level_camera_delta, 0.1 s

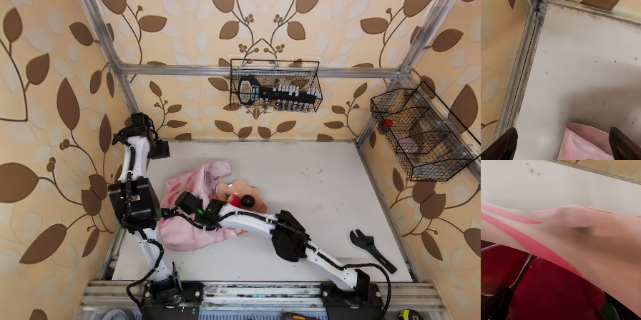R -224 858 398, -60 75 27, 6 -29 95, 91. L -345 729 618, -11 89 44, 97 0 25, 86. Camera 917, 1 77 63, 100 -1 0

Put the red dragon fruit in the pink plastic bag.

R516484500501501502501 L500500500500500500501
